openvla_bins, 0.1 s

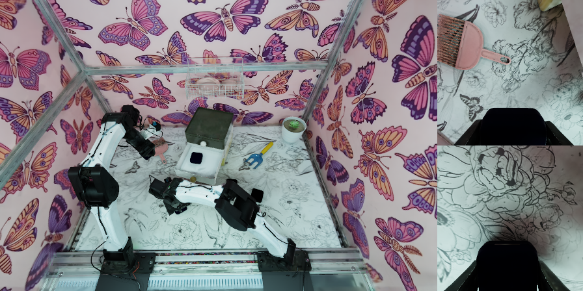R -184 275 898, -9 44 89, 87 -39 29, 58. L -327 21 907, 18 46 87, 75 51 -43, 59. Camera 895, -2 -63 -78

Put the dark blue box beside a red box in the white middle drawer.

131 123 123 128 128 127 149 128 128 128 128 128 128 150
